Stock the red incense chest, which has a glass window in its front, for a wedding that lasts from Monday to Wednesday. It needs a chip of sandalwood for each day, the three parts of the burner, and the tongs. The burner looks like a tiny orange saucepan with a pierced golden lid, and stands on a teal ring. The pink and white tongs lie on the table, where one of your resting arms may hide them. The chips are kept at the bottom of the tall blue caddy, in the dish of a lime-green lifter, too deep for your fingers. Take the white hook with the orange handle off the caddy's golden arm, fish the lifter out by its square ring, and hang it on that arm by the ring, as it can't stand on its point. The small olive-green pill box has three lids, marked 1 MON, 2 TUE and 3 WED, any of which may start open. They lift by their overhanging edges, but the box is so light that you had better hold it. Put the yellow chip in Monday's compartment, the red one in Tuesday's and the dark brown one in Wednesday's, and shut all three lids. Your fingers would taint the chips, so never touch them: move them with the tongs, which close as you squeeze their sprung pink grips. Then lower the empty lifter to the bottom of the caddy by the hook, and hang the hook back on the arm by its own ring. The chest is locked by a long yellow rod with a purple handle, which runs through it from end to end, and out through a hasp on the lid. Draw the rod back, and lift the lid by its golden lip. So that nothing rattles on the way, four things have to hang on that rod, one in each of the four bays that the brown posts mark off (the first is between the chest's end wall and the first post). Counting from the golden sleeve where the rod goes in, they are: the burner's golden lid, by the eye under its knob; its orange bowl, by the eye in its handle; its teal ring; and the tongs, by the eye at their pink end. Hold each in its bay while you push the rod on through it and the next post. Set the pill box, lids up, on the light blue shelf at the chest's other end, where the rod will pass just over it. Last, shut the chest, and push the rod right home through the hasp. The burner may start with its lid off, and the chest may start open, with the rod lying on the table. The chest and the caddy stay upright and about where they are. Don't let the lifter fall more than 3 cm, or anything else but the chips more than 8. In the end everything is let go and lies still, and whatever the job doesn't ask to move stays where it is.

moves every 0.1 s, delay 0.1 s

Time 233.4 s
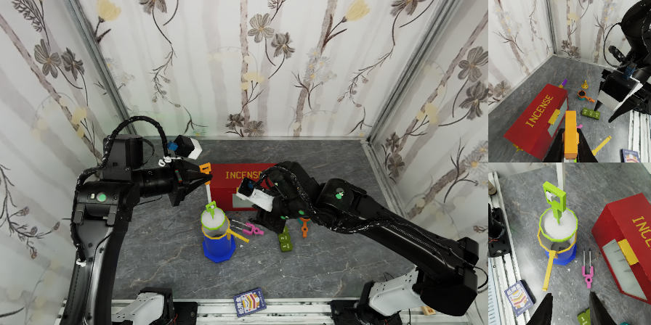C551 R509656330438575523532497595035 L483624338583537542544502410012

R495487503498497502500 L502501494497501499490
R496488502498497502500 L501501496
R497490499498497502500 L500502499
R498491497498497502500
R498491497498498503500
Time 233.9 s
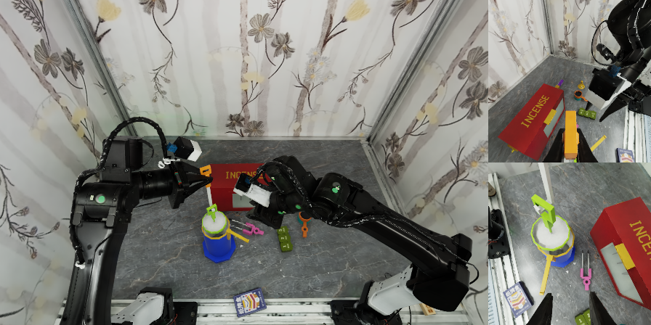C551 R507655331439576523532497595035 L483624336584537540543500410012

R498490497498498503500
R498490497498498503500
R498492498498498503500
R499496499
hold
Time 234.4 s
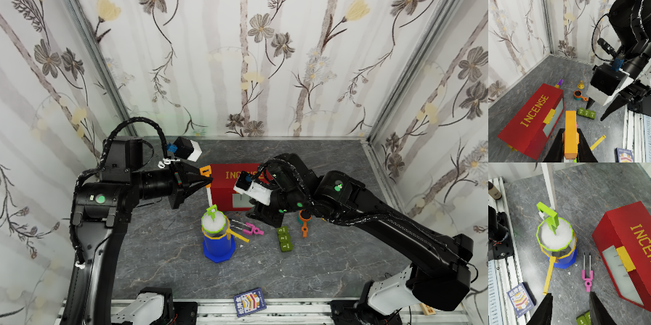C551 R507653331436574521530499595035 L483624336584537540543500410012

hold
hold
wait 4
L501501503500500500490
L502503506498501500490
L502506509
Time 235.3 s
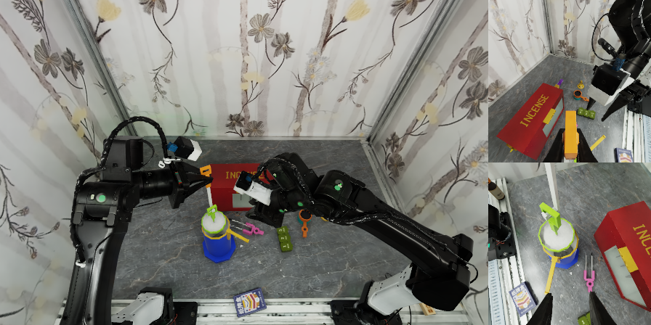C551 R507653331436574519529500596035 L483624337584537540543499410012

L503507510497501500490
L503506507497501500490
L503506506
L502506505498501500490
L502506505498501501490
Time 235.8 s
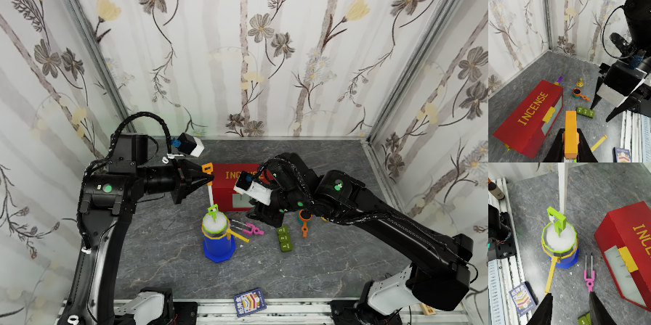C551 R507653331436574519529500596035 L483627340584539538543494410012

L502507506498501501490
L502507505498501501490
L502505502
L502502500
L502502500
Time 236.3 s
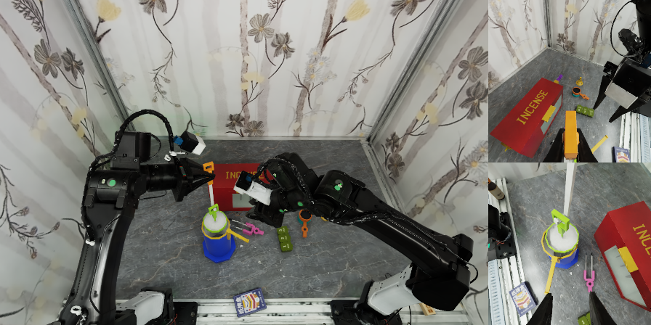C551 R507653331436574519529500596035 L484629342584541536543491410012

L501502500
L501502500
L501502500
L501502500
L500502501
L500502501
L499502501
L499502501
L499502501
hold
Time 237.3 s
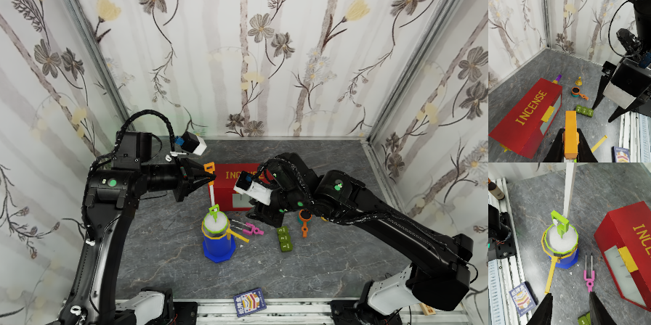C551 R507653331436574519529500596035 L484629342584541536542492410012

hold
hold
hold
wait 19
L500498497502500499490
L500497494505501499490
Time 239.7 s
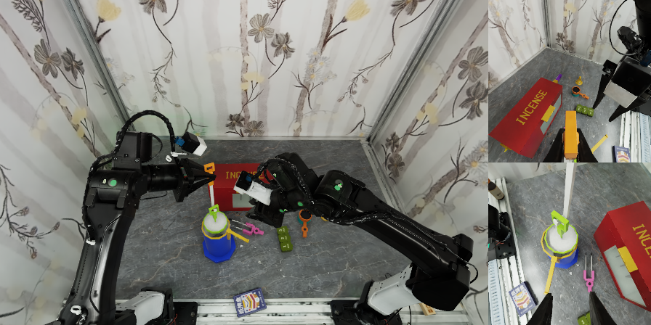C551 R507653331436574520529500596035 L484629342584541536542492410012

L500495491506501498490
L500491488508501498490
L500490488508501498490
L500492489507501498490
L499493490506501498490
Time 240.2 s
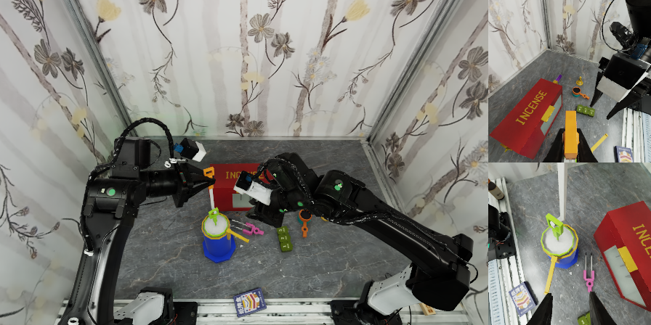C551 R507653331436574520529500596035 L484630339584539537542496409012

L499494490505501498490
L500494493504501498490
L500493495504501498490
L501493497503501498490
L501494497502501498490
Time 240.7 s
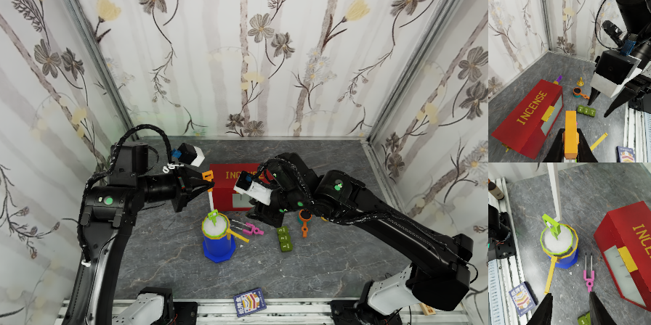C551 R507653331436574520529500596035 L484630337584538539543498410012

L501494497502501498490
L501494496
L501494496
L500496497
L500498499
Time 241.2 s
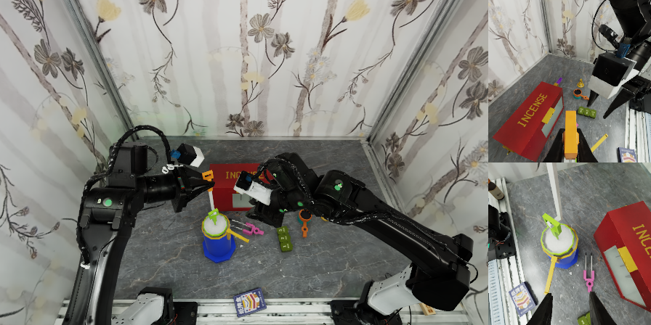C551 R507653331436574520529500596035 L484629336585536539542500409012

hold
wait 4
L500501502
L500502503
L499502505501500500490
L499503506
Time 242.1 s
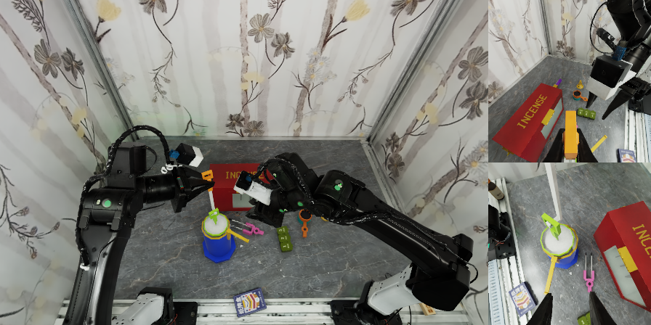C551 R507653331436574520529500596035 L484628336585535539542500409012

L499505505
L500507504
L500508502
L500508501
L500506499
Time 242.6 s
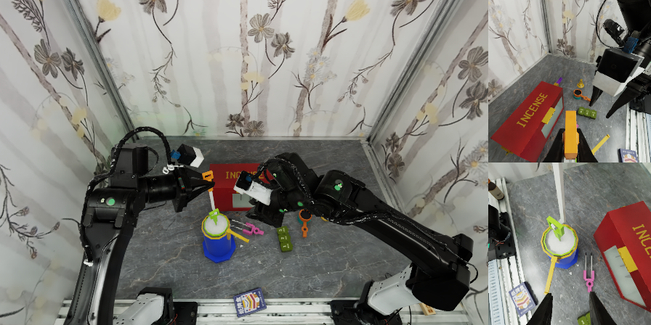C551 R507653331436574520529500596035 L484631338585536539542499409012

L500505498502500500490
L500503498
hold
hold
L500498499
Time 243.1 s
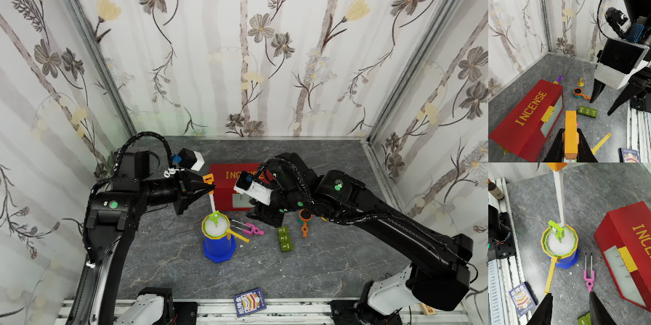C551 R507653331436574520529500596035 L484634338585536539542499409012

hold
hold
hold
hold
hold
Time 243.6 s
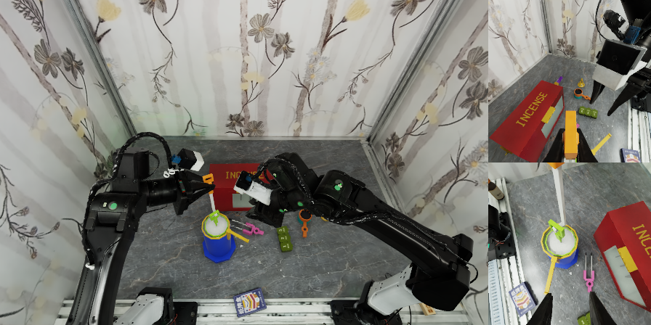C551 R507653331436574520529500596035 L484633338585535539542500409012

hold
L500504501501500500490
L500508502503500500490
L500516502
L500521502
L500524503
L500525503
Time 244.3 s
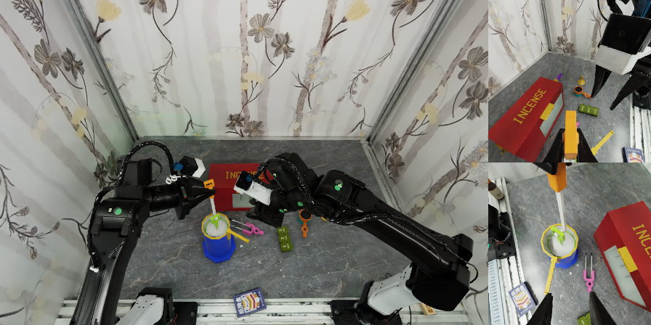C551 R507653331436574520529500596035 L484640337585535539542500409012

L499525504503499500490
L499525504503499500490
L499524504504499500490
L499524505504499500490
L499525505503499500490
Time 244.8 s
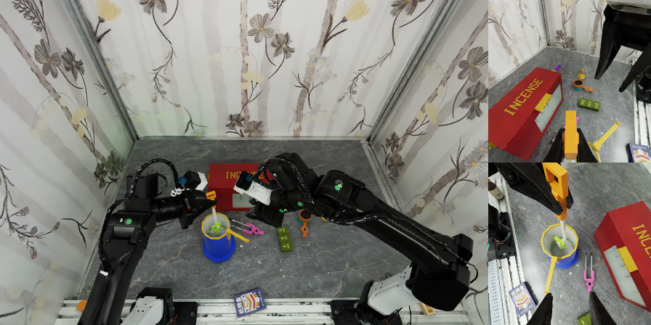C551 R507653331436574520529500596035 L484653337585535539542500409012

L499526504
L499524504502499501490
L499522503
L499512504
L499508504
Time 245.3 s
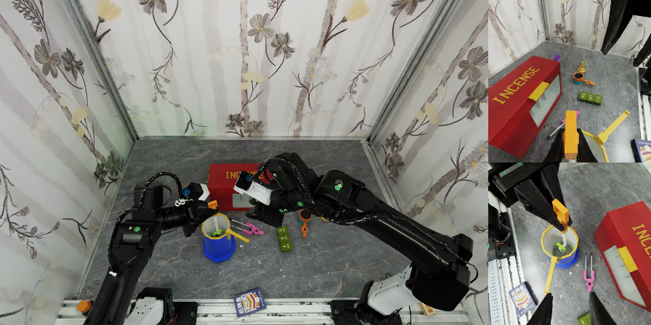C551 R507653331436574520529500596035 L484664337585535538541499409012

L499506504
L498509503
L498511502501499501490
L498507503
L499506502
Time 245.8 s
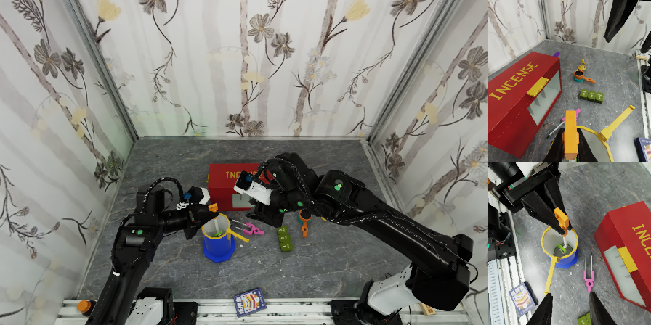C551 R507653331436574520529500596035 L484668337585535539541499409012

L499506502
L499507501
L498507501
L498508500500499501490
L498509500
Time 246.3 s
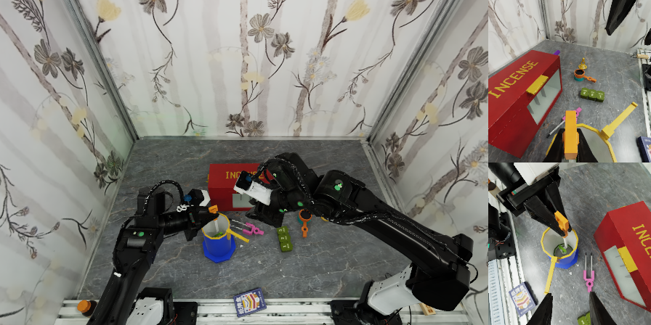C551 R507653331436574520529500596035 L484670337585534539542500409012

L498507500
L498504501
L498502501
L499502501
L499502500
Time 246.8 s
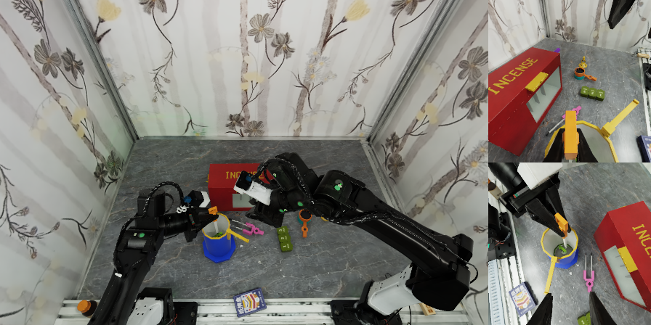C551 R507653331436574520529500596035 L483672337585535539542500409012

L499502500
L499502500
L499502500
L499502500
L500502500
L500502500
hold
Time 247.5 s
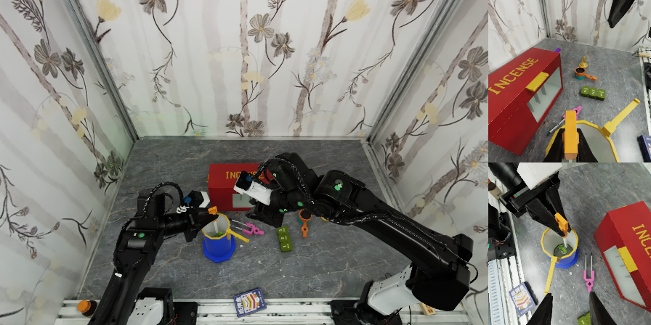C551 R507653331436574520529500596035 L483672337585535540542500409012

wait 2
L499501502
L497501504500501501490
L496502507
L495501509
L498496506
L498493506
L496494508501500500490
